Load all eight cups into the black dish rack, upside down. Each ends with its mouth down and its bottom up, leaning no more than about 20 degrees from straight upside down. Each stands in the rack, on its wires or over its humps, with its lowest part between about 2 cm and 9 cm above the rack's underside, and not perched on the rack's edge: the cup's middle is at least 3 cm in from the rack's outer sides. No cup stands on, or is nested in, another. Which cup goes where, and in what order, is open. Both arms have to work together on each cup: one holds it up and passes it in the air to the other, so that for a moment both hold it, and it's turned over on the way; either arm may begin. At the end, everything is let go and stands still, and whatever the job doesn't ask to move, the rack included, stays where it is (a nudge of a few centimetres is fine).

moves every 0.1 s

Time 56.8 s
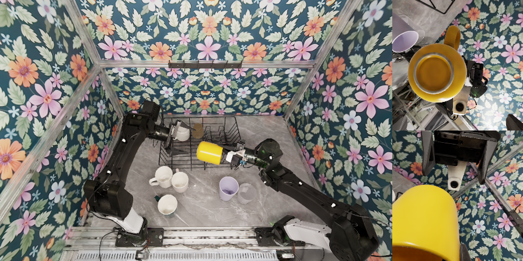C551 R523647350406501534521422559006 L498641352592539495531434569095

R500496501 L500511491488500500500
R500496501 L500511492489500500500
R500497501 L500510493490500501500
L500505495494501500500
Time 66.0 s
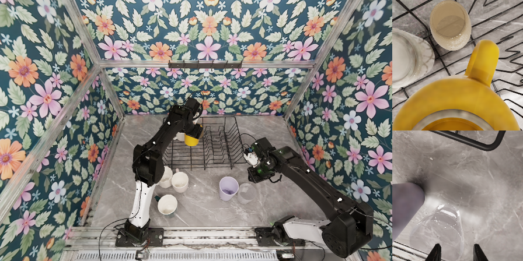C551 R566692336484598512592511538030 L495689393512594531592501460082

R518510469483499488500 L513481513510502494490
R515509471484499490500 L513481513510501494490
R514510472484498491500 L512482511508501495490
R514510472484498491500 L509484507507501495490
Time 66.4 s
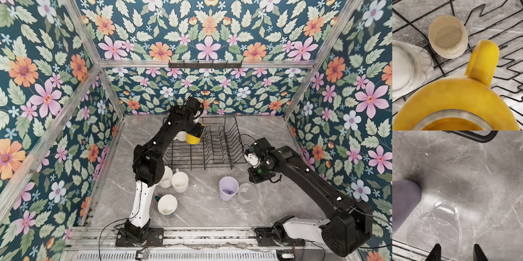C551 R567692335487599510593509537030 L497688396515592535591501459082

R513508473485498492500 L505486505505500496490
R511505476488498494500 L503487503504500497490
R509502480491498495500 L501489500
R507501485493498496500 L500490499
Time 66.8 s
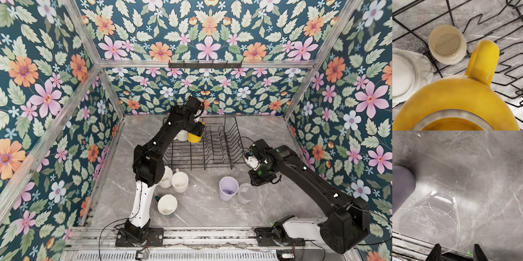C551 R569694331491600502593508536030 L498687397516591538591501458082

R505501489495499497500 L499491499
R503500493497499499500 L500493499
R501500497 L500495499
hold
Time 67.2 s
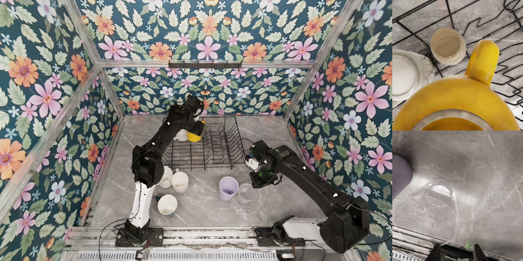C551 R570694329493600498593507537030 L498685397517590539591501458082

hold
hold
hold
R499511500 L499513494503500499490
R498521499 L498525489507500499490
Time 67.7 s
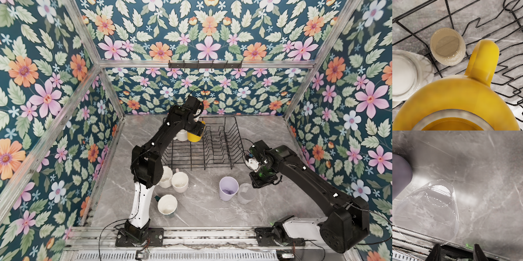C551 R570695329493600498592507538030 L498686395517590540591501458082

R498531498 L498539491505500499490
R498536499 L503543504504500499490
R496532503 L507537517505499498490
R496529505 L506537516504499498490
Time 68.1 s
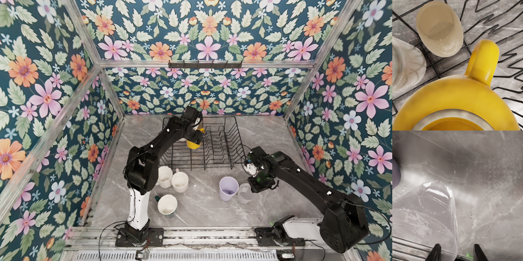C551 R570704327494600497592507538030 L498695393519589542590501457082

R496520505 L504536510
R497513504 L501537506
R497508503501501501470 L501532504
R498507500500501500470 L501530504
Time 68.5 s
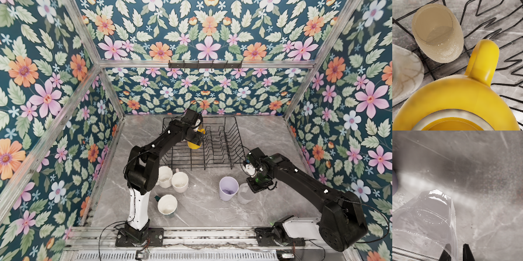C551 R570707329493600499592507538008 L498699394520587545590501457082

R499507499500501500489 L500529502498499502490
R500506497 L499530502497499502490
R503496496502501501500 L498531500496499503490
R506486495504501502500 L498528500496499503490
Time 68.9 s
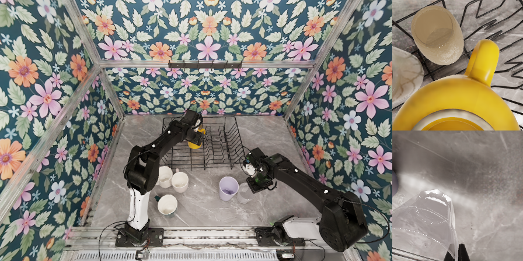C551 R570706328493600500592507539004 L499699395521587545590501457082

R513476504514500505497 L499528500496499503514
R519467514523498508497 L498528500496499503514
R517458523533494510497 L498516500496499503512
R510453528538489510497 L496506496494499504500
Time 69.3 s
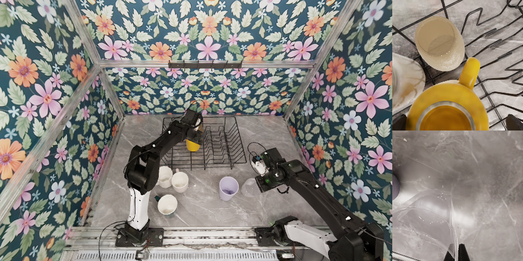C551 R576696331486596523592504539004 L499699397521585548591501458095

R495449532540483510497 L496490496494500506500
R485446534540479510497 L496474498496502508500
R474446534540475509497 L494470489492498502500
R467445534540471508497 L491477477486495497500
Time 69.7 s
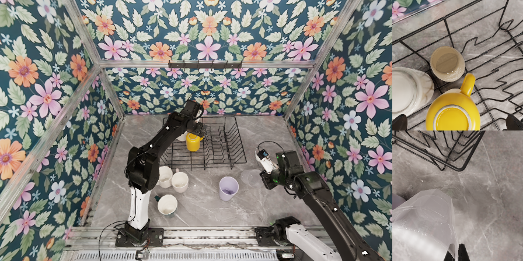C551 R574683338472581551584495555004 L501684400522582552591502458095

R458448532539467507497 L489491461476489487500
R453448531539464506497 L491492451471484479500
R448449527539462506497 L489484447468479473500
R445448523540461506497 L490475446467476470500
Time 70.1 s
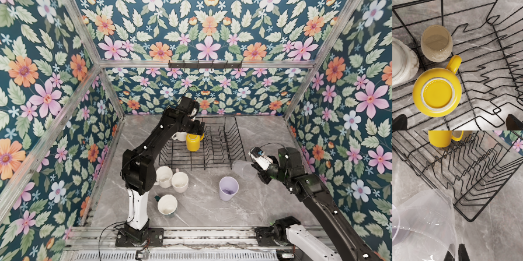C551 R562673345451563560563479575004 L500678391533586539593476473095

R443447520540461505497 L493475444464475470500
R443446517541461505497 L495480443460476470500
R443444514542462506497 L497484442457476472500
R444442512544463506497 L497485443455477472500
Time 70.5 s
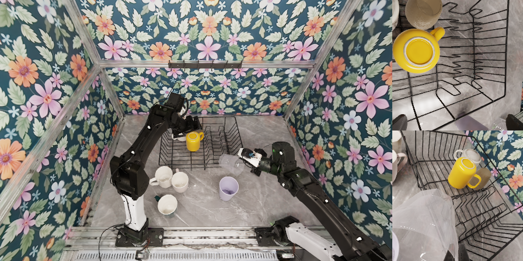C551 R546666350429546553534457584004 L499666380552582526583445506095

R445441508546464507497 L497483442454477474500
R447439506547464508497 L497481443453477474500
R451437504547467509497 L499479444452478475500
R455436502547470509497 L500478446450479476500
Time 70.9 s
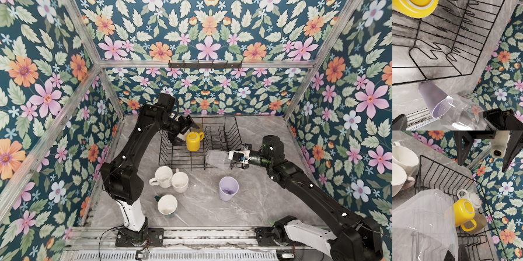C551 R531660352413530538510434575004 L499658369568572511562435544095

R464437499543475510497 L502478448448481477500
R472442498539480510497 L504478449447482478500
R484452497529487509497 L507480453447485480500
R491460496522491507497 L510479456448488481500
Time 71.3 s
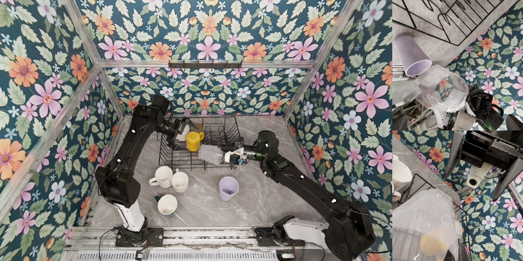C551 R524653353406518528502418557004 L500650360581558497539449576095

R495466496516494506497 L511482465454492484500
R497469497513496505497 L510486471460494488500
R497471498511497505497 L506491478470497492500
R497472499510497505497 L504496483477498495500
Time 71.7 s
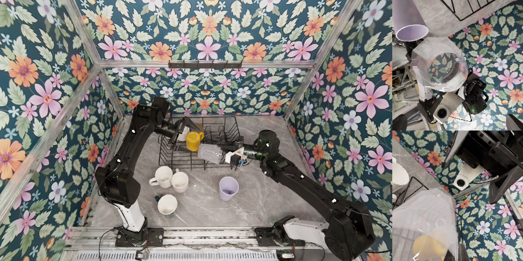C551 R523649352405515527501415552004 L502645356588547489530465589095

R498476499509498505497 L502499487483499497500
R499484499506499503497 L502501489485500498500
R500493499503500501497 L501502490487500499500
R500497500 L501503490487500499500
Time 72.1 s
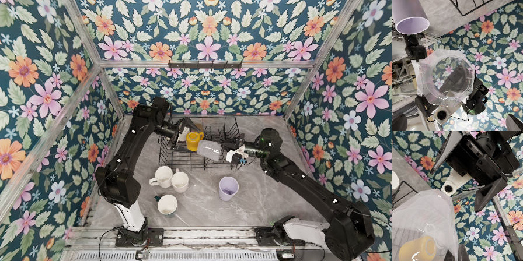C551 R523645352404510526503412546004 L503644355589545487529470591095

L500503492489500499500
L500503494491500500500
L500503496494500500500
L500502497497500500500
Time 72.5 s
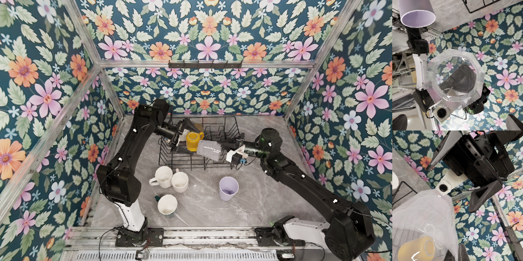C551 R522644352404510526503411546004 L503645353589543483529477593095

hold
hold
hold
L504510497500500499500
L508519494500501498500
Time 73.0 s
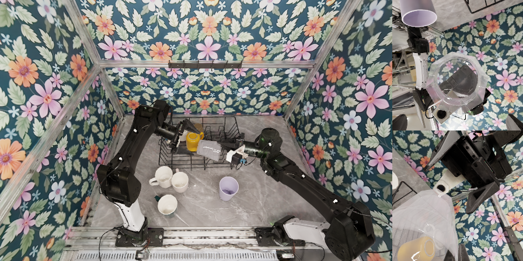C551 R522644352404510526503411546004 L503648353589542482528480594095

L519521492
L529514493505500496500
L532504496508500496500
L530498502508498497500
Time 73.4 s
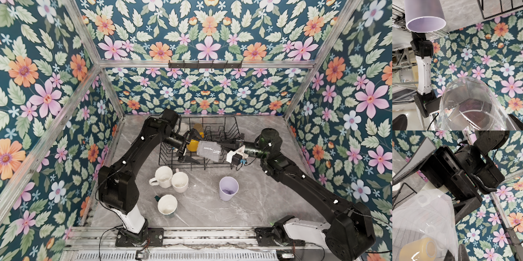C551 R522645351404510525503412547004 L511656349589540479530483594095

R501500502 L527497504507498498500
R501500502 L523500504506497499500
R501500502 L514499505506497500500
L507496505507497500500
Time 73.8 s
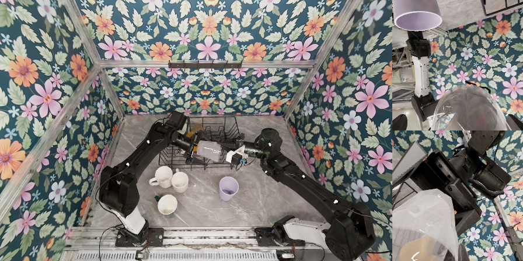C551 R522645352404510526503412547004 L518657348589539478530483594095

L502494506507497500500
L500495505507498500500
L499495504506498500460
L499495503506498500460
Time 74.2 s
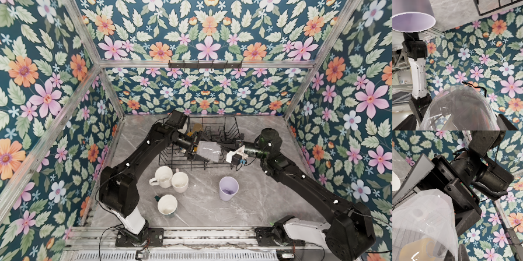C551 R522644351403510524502412547004 L518657350590540481529480594074

L499495501505499500460
R502501503 L499497498502500500460
R502501503 L499498499501500500460
R502502503 L500499499501500500460
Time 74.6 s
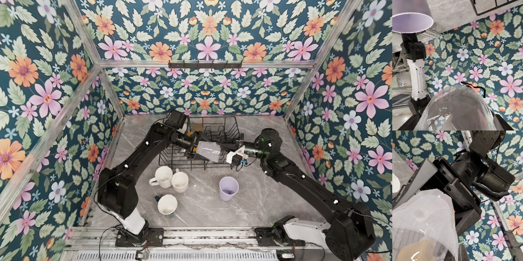C551 R522644350403509523502411545004 L518656350590540483528479594071

R502502503
R502502504
R502503504498502500527
R502503504498502500527
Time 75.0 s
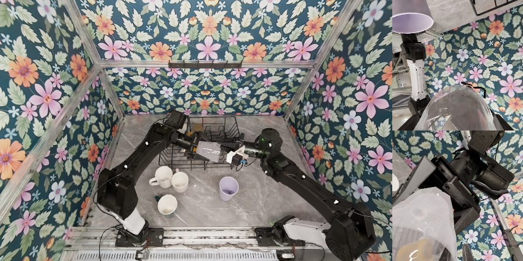C551 R522644352404509526504411545020 L518656349590541483528479594071

R501503502498501500519
R497504495498497500500
R496504494498496500500
R497504494498496500500
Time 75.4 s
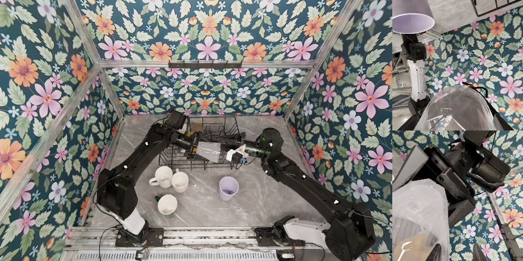C551 R523643353404509528505411545030 L518656349590541483528479594071

R508503492499497500500
R520501491501497500500
R529503484497497500500 L488498504499501498490
R533506479494497499500 L474499507498500497490
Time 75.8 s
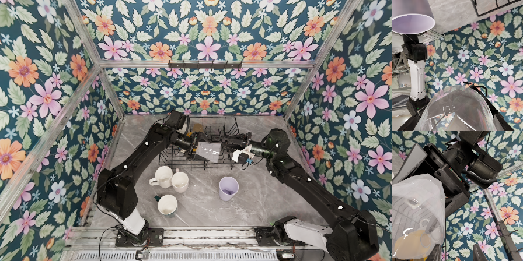C551 R530642352405507530507410544030 L517656349590541483528478594071

R512514478486495499500 L469503517508499503490
R491523479478494498500 L469507528518498509490
R473534479468494497500 L472512535528500517490
R467540480461497495500 L470520541533501523490
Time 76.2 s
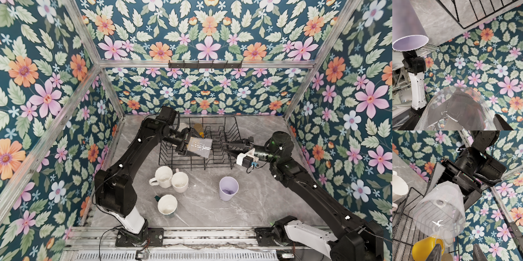C551 R528644345403511523504418557030 L508656356587549493528463588071

R465544481456501492500 L466526546533502529490
R464546482453504489500 L463529548533504532490
R463544482454507486500 L461530548532507535490
R463542481455509483500 L459530547531508537490
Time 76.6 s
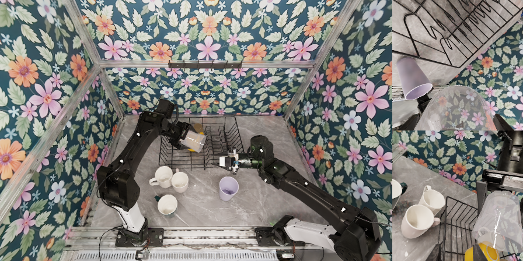C551 R515655338405528514497448586030 L499661368570570511544445571071

R463544479458512479500 L457529547529510539490
R464546478460514476500 L456527547527511540490
R464549476463517473500 L455526548525512542490
R465551475466519471500 L454526547523513543490
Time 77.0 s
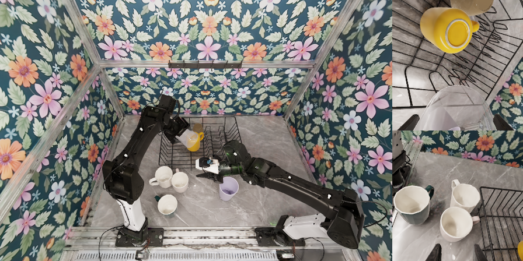C551 R499666329414551506498484599030 L490669379545586526570449550071

R466553473472523469500 L455527546521514544490
R467553473477525468500 L457526544519515546490
R471550474484526470500 L462525541517515546490
R475547477490527472500 L467522540516515545490
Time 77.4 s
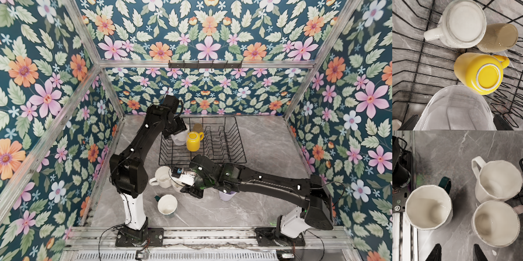C551 R484680318433574507514504599030 L479678388514593535592475531071

R485539484496524478500 L476523532512512536490
R490532489500521483500 L481525526509508528490
R500521497501515488500 L484521519506503519490
R504512502501510492500 L487517515504501513490
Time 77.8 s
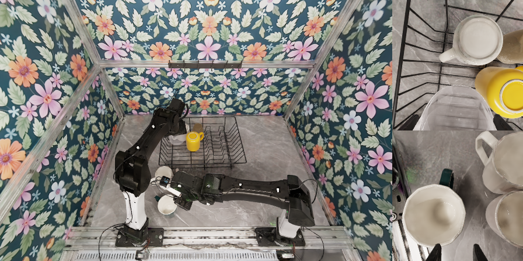C551 R479688313446583516532503595030 L475684392497591541598494520071

R505507504501505495500 L490510514504499509490
R504506502500503496500 L492508512503499507490
R503506501500501496500 L493508510502499506490
R502506500500500496500 L493509509501499505490
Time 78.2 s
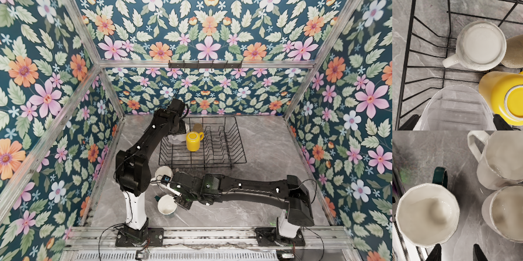C551 R480688314449584518536502593030 L474684394494590543598497519071

R501506499500499497500 L495508507501498504490
R501506499 L496506505501499503490
R501504499 L498503502
R501502499 L499500501
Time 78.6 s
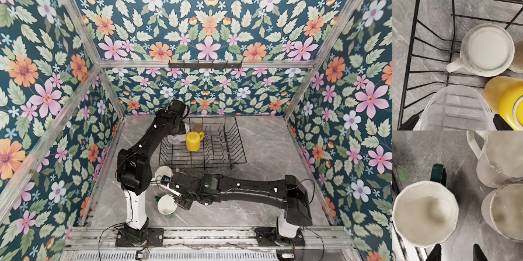C551 R481689314450585518536501593030 L472686395491589544598500520071

hold
hold
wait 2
R492510502 L496507504503500501490
R485518505500500500500 L491515509506500502490
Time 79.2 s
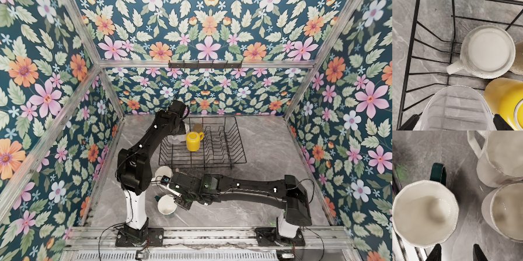C551 R480691314451586518535501594030 L472689396490589544598501520071

R479527507 L493527507504500502490
R476528509 L499528504504500500490
R476520510501501504500 L501521507505499498490
R480522510 L501520507505499498490
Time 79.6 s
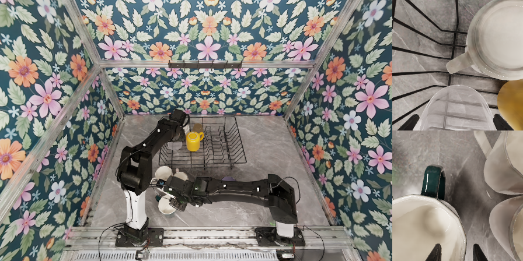C551 R475701316453587517535501594030 L471701395488590543598504519071

R486511508501501503500 L502516508505499498490
R491502506501500503500 L501516508505499498490
R494496504501500503470 L501514507504499498490
R495496504501500502470 L501513505503499499490
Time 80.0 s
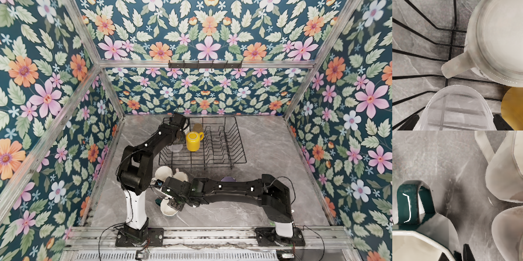C551 R472703317452586518535500594011 L471707396489588545598502519071

R497497502500500502489 L501509505
R498498504500501501490 L500506504
R498487504499502504490 L500505503
R499476504497504506490 L500505502
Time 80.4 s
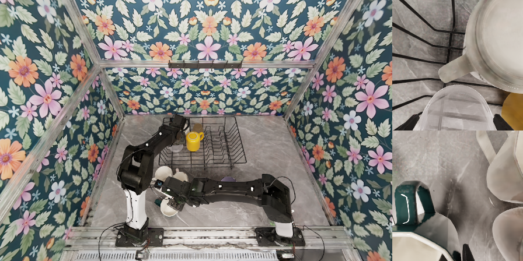C551 R472703317452586518535501594011 L472708397490588547598502519071

R503466508491511516490 L499505501
R506456512486517526490 L499504501
R510444514480521537490 L499503500500499500517
R505430515478523546490 L499503500500499500517
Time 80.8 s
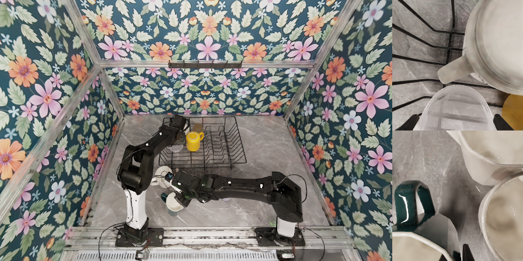C551 R481702321445582516550517585011 L472708397490587548598501519078

R502421518477522553490 L499490500500499500515
R502417521478521557490 L499479498
R511419526479519557490 L498463500497500502500
R519420530482517557490 L498448504497501504500
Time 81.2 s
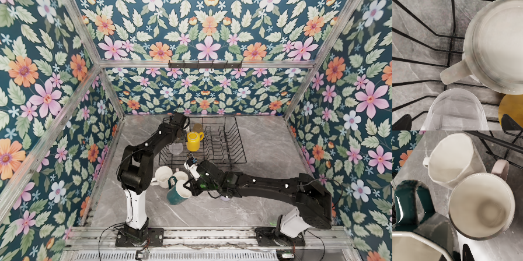C551 R490692329422560519557554562011 L472702399489587548598502519086

R526419532486515557490 L500442497500499498500
R532416535490514557490 L500451483500497493500
R539413537495512556490 L503467461502494482500
R545410538499511555490 L510464452508491470500
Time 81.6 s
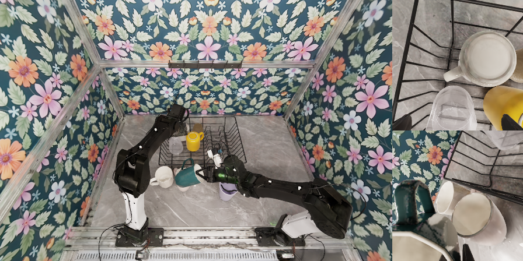C551 R505685343410531532542583538011 L472690395493586551597495522086

R547410530504507552490 L516457448514491460509
R548410521508503548490 L523448457519491454509
R540416510512499540490 L527446462521493451506
R532424501514497533490 L528448464521496449500
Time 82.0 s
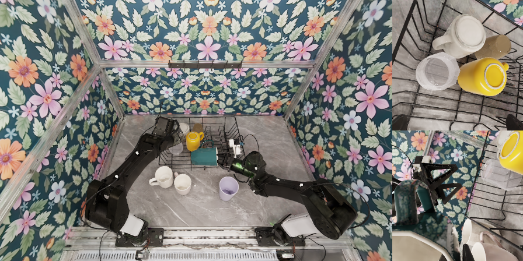C551 R521673356411500545516594531011 L476678378519575564585455527095

R518439492514495523490 L529450462520500449500
R507454486512494516490 L529448460520503449500
R502466485510494511490 L528444458521508449500
R502472487509496508490 L527440456522512450500
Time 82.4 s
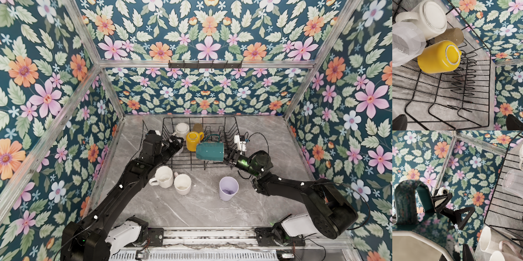C551 R523665356410488543504594535011 L482668364546547575556419517095

R502475489508497507490 L530441451521518452500
R502477490508498507490 L533441447520524454500
R503478492508499506490 L539449446515530460500
R503479493508499505490 L544456446511535466500
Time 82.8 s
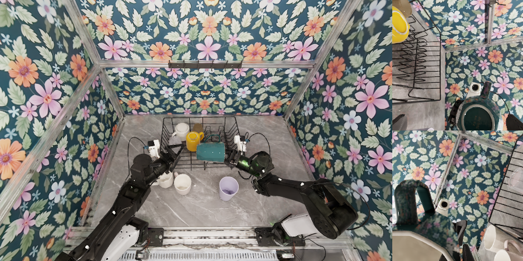C551 R523664354410485541501593537011 L489658349571512569520402497095

R502482495506499504490 L543465454506533476500
R502487496505500503490 L537473461504529483500
R501493499503500502490 L523479473503520489500
L512485482503513493500
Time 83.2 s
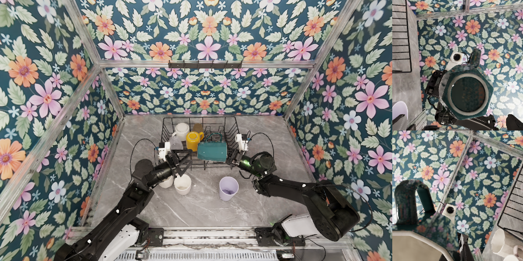C551 R523659353410479539497590543011 L498652340586499551503400493095

R500503501 L505488487503508496500
R500504502 L504490490503506497500
R500505502 L503492491502505498500
R500505502 L503493492502504498500
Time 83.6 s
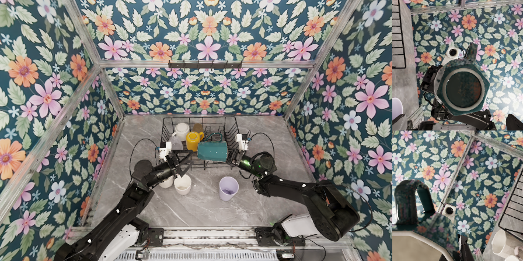C551 R524658353410478539496590543011 L499651338588497547500400492095

R499505502 L502494493502504499500
R499504501 L501495495
R499504501 L500497497
R500504502 L500498498
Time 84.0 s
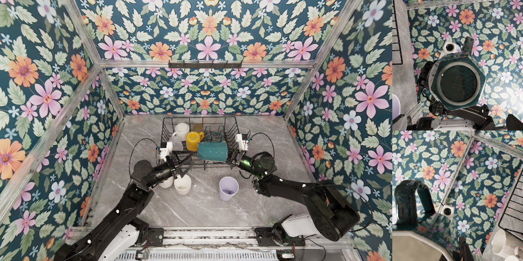C551 R524658353410478539496590543011 L500650337589495544499400491095

R500504502
R499504501
R499503501
R500502501
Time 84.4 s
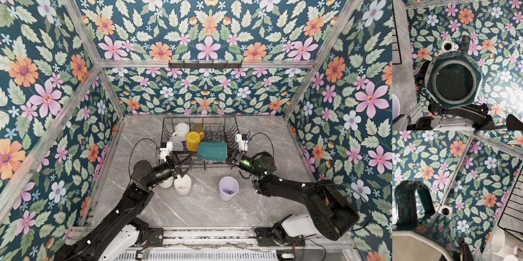C551 R523659353410479539497590542011 L500649336590495544499400490095

hold
hold
hold
hold
hold
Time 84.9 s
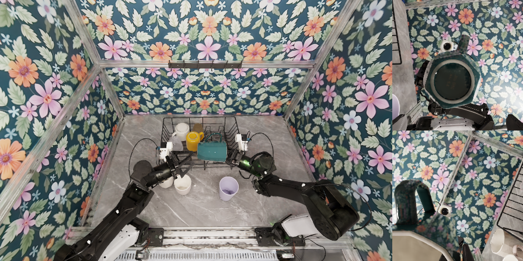C551 R523659353410479539497591542011 L500649336590495544499400490095

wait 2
L503502507506503501500
L506503513512507502500
L517502518515509503500
L527499518516509503500
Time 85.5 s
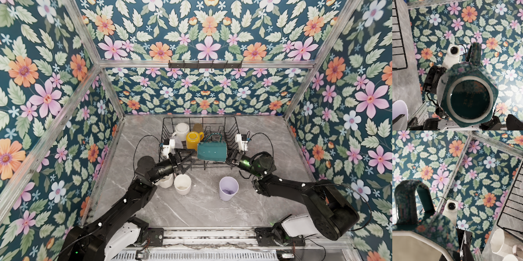C551 R523659353410479539497591542011 L501653341591496542501401488095

L531486510514506500500
L531471506514503497500
R497499497 L530476504509501498500
R497499497 L525484511506498499500
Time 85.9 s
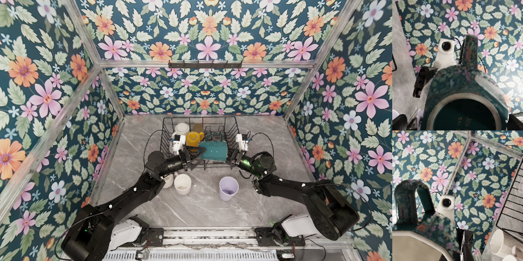C551 R524660354411479540497591541011 L512651343594494534500402480095

R499499498 L515490513504497499500
L507492511504496499500
L503493507504497499500
L502491504504498499500
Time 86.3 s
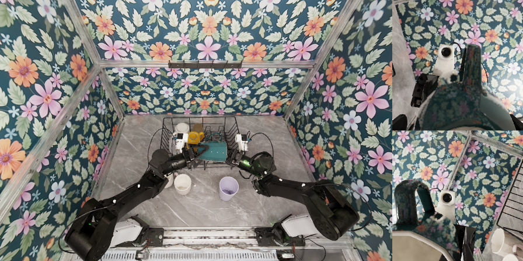C551 R523660353410479539497591541011 L514651345593493536501402480095

L502492503504498499460
L502492503503499499460
L502494503503499500460
L502495503502499500460
